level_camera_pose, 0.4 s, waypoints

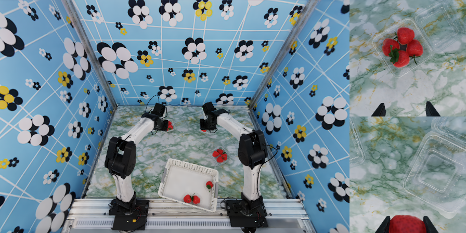R 204 806 563, -10 94 32, 100 10 3, 37. L -77 770 545, 17 88 44, 98 -9 -19, 46. Camera 900, 0 77 64, 100 0 0
R551702391490594532600510503037 L481692386517588544598491481046

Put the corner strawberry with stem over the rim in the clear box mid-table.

R563704407492593536594519472026 L481693386516589543598491481045
